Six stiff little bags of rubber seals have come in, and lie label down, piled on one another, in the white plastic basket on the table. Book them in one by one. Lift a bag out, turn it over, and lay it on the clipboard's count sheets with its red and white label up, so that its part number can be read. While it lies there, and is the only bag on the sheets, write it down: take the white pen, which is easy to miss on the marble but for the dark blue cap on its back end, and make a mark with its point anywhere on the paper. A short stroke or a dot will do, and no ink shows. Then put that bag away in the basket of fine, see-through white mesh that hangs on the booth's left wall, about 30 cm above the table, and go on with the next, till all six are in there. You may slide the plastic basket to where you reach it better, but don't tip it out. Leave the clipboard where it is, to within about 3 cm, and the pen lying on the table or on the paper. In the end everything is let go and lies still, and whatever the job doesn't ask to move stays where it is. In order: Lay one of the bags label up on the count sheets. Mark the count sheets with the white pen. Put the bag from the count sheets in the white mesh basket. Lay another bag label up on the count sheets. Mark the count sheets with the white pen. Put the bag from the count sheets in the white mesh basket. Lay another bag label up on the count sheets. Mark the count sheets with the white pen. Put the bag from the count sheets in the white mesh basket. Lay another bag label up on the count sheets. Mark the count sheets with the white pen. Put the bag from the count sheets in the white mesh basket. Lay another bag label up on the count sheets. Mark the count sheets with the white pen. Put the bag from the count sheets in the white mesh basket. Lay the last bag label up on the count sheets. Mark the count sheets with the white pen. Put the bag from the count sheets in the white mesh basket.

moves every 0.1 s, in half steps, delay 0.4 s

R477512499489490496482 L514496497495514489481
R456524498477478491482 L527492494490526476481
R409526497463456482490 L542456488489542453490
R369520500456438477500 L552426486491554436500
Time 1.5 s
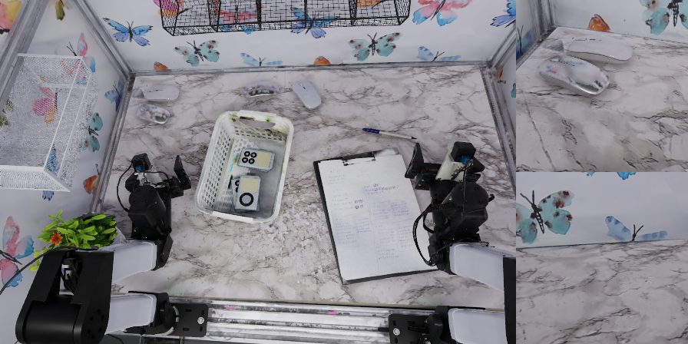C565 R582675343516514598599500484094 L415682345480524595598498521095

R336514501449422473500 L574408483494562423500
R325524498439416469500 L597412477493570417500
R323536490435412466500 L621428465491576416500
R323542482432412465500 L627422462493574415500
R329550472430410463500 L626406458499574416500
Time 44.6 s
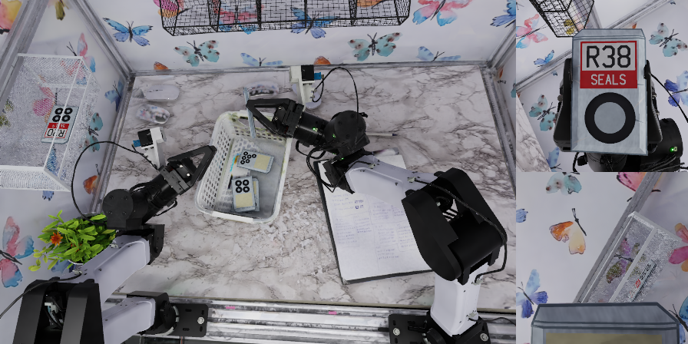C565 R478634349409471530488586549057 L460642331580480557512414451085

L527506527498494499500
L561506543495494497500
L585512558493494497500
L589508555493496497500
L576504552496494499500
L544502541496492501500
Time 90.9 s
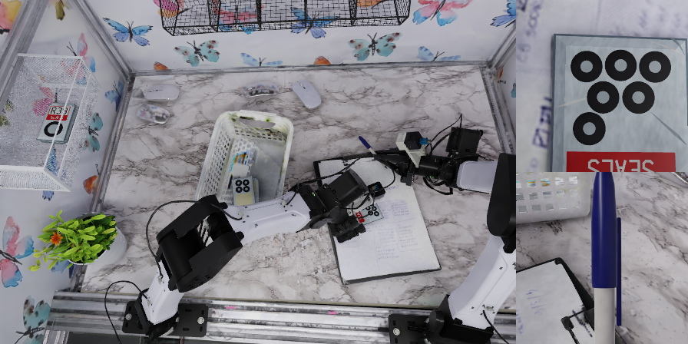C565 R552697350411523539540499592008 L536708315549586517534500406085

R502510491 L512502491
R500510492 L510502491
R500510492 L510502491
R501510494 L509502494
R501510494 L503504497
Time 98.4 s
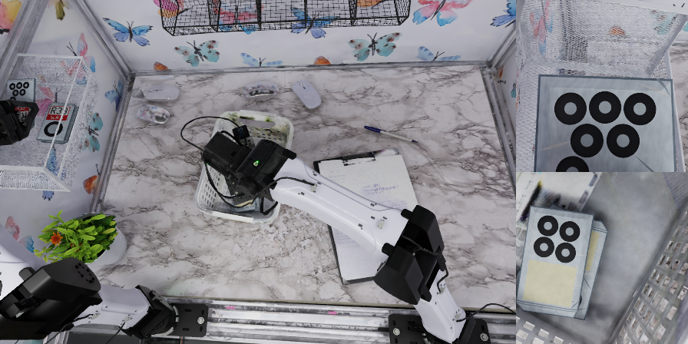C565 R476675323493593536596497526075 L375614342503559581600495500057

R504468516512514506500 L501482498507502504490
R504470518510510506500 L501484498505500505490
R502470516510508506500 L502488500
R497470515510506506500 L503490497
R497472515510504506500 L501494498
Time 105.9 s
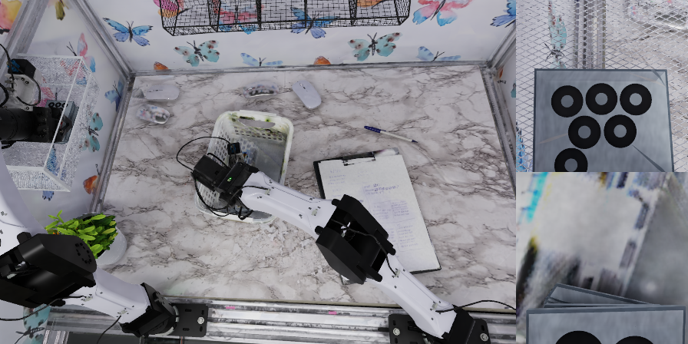C565 R466707335497591541599498512057 L374636348492583555599513496065

R467368508510488543490 L546336442564508477500
R456324512515482564490 L564334442562510477500
R460312513518474586490 L603378459549518482500
R461316517522470602490 L629418470538520487500
R474348519518466605490 L657462480528526487521
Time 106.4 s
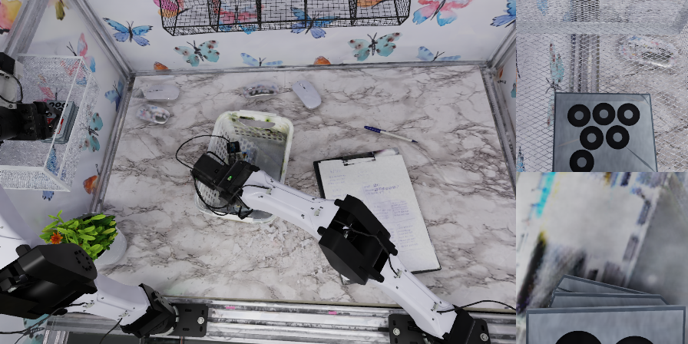C565 R465703334493591540599502514057 L375625346497571570600508496065

R476362522519462607490 L674482488522528487521
R484368530519460607490 L668496491518532473511
R494360536521460608490 L656506492516530461500
R505348538522462610490 L631526490510530438500
R514338534524462611490 L622536488506534421500
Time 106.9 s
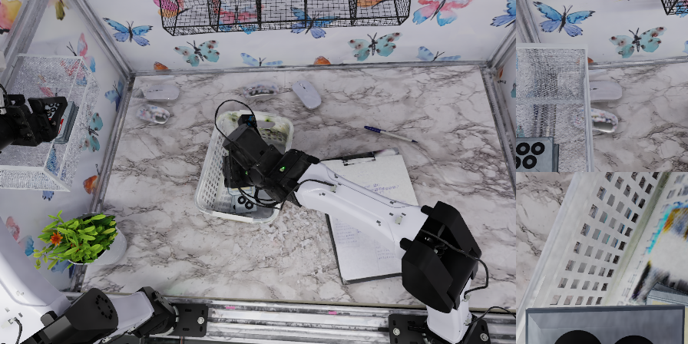C565 R466671334446572543584548526057 L397606339512549586599502485080

R520340526525462607490 L610540487504536411500
R527346520525462605490 L607534483503536407500
R524380517522468587490 L604528480506536410500
R524424515514472569490 L595522478507534414500
R514460507510480543490 L583512478510530422500
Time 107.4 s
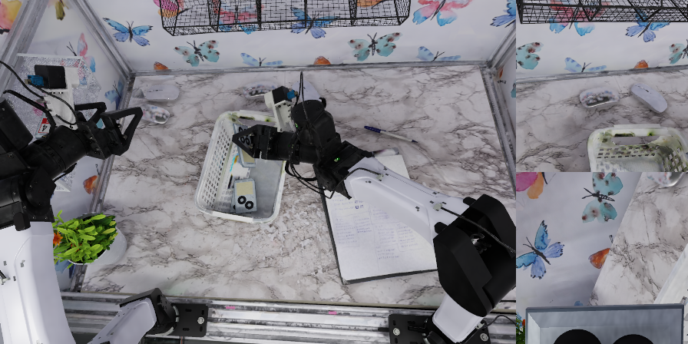C565 R472653344410526536539584537057 L427615337545536582589472464085

R509470502508488527490 L573506479512526427500
R504472499510494516490 L564500477514524435500
R502480500511496512490 L559502478513522440500
R501492504508498508490 L548506478508518447500
R499498504507498504490 L542506476508514453500
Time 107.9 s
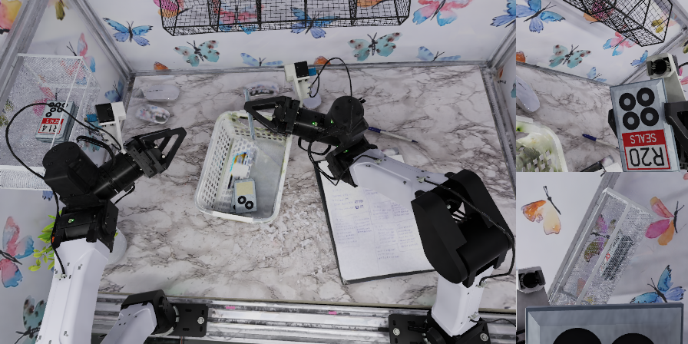C565 R477636350405482525495589545057 L446633335572509569552428455085

R499502506507498504490 L526498480509506467500
R497504507505498503490 L514494482508502480500
R499506506 L501484487509498488500
R499510506 L496488491506496492500
R501506504 L494498493503496495500
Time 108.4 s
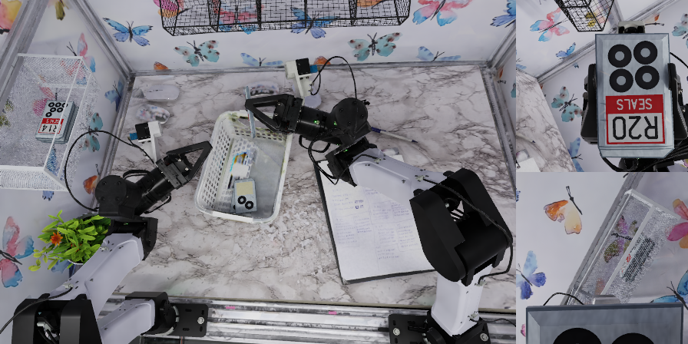C565 R477633349405477523490588547057 L459643333581488557519413455085

L497504495
L497506495
L495510497
L495508497
hold
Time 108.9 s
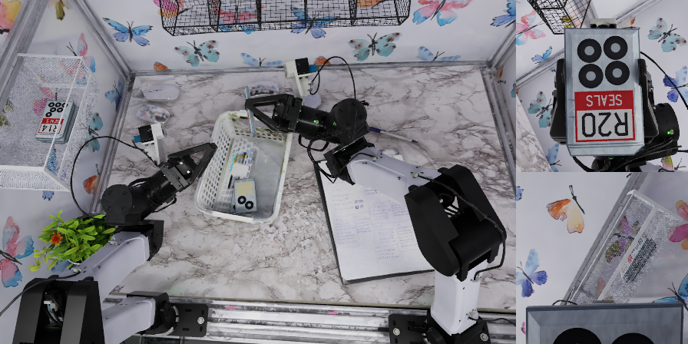C565 R477634350405476521489587548057 L460641332581480555512414451085

hold
hold
hold
hold
L513502513496496501500
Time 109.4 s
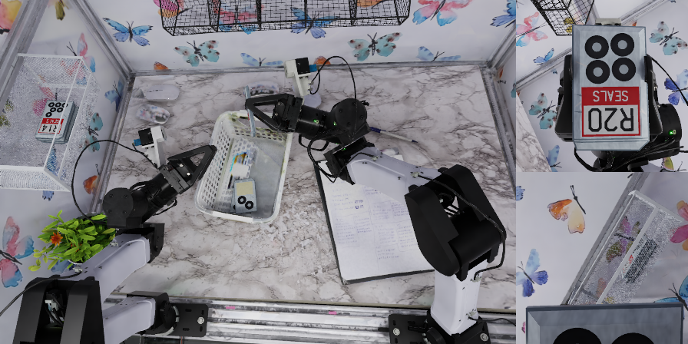C565 R477633350405475521488587549057 L460642332580480556512413452085

L527504527494492501500
L563500543493492504500
L589492557495492505500
L592484561497494505500
L579488558497494505500
L552488545499494504500
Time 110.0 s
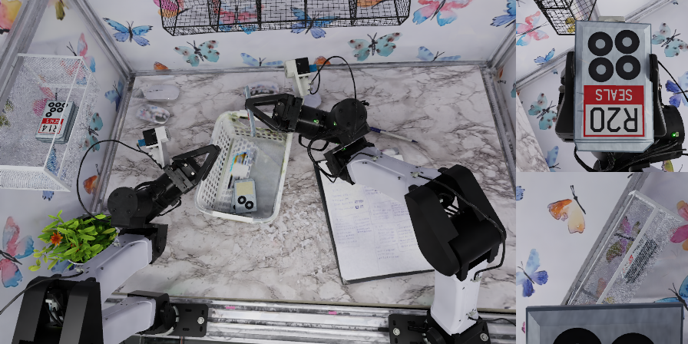C565 R477633350405475521488587549057 L463643332580481557512412453085

L535488537501496504500
L522490524
L517492519
L511496512
L509496512
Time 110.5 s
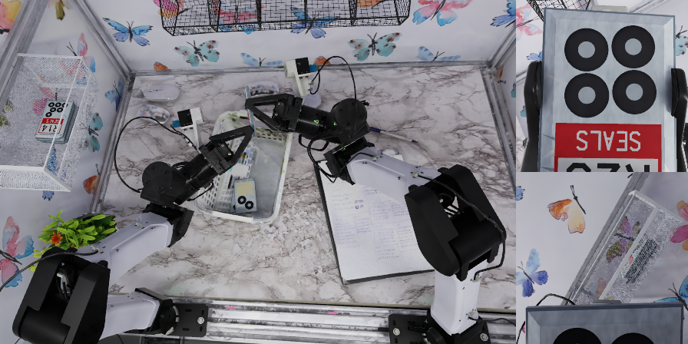C565 R477633350405475521488587549057 L480640339581482556512412454085

L507498511503502503460
L509498510503502503460
L508496508503502503479
L506496509503502503489
L506496507503502503489
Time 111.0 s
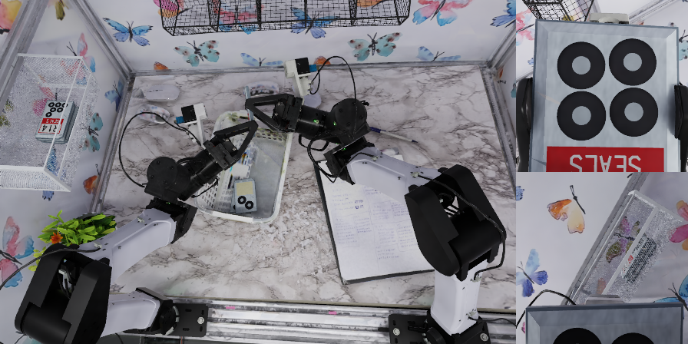C565 R477633350405475521488587549057 L481639341580482557513412455085

R497502497 L503498503502500501489
R497502497 L502498501
R497502497
R497502497500500500519
R497502497500500500519
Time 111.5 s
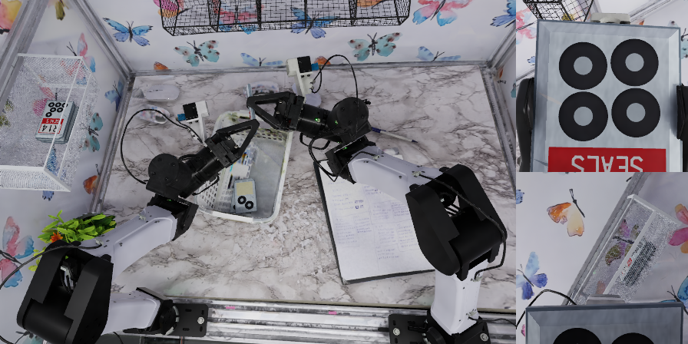C565 R478633351406475522489587549057 L482639342580482557513412455057

R497502497500500500514
hold
hold
hold
R517508492503498495500 L495504495499502502490
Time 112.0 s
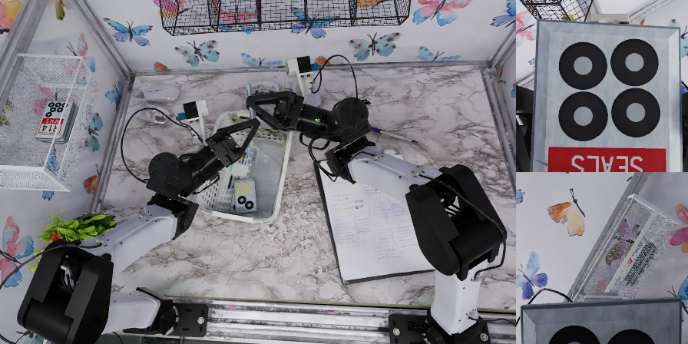C565 R478633351406475522489587549075 L482639342581482557514413453057

R531512484504494493500 L489508490499504504490
R568536482507492478500 L497530480503510520490
R602544487510490465500 L505550468506514536490
R622548496511488452460 L534574453516522558490
R626554501512486444460 L562592438521530573490
R605556492508484445480 L593608431522538585490
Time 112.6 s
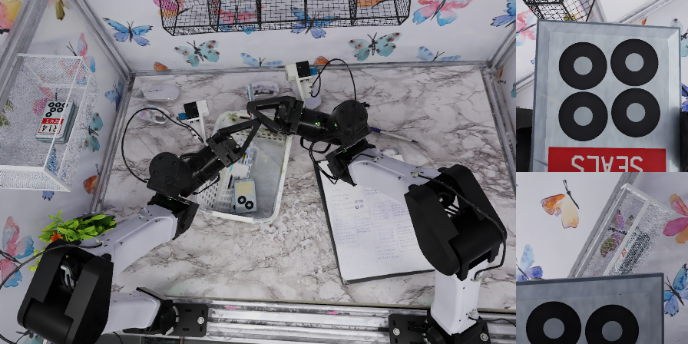C565 R478636349405477521490587548075 L482639342581483557515413453057

R587552486507482449500 L608614427521544592490
R578546482506482454500 L605616432522542593490
R575542478506482455500 L598634438521538598490
R583542477505480452500 L588646438519538600490
R590552479502480448500 L580646440521538600490
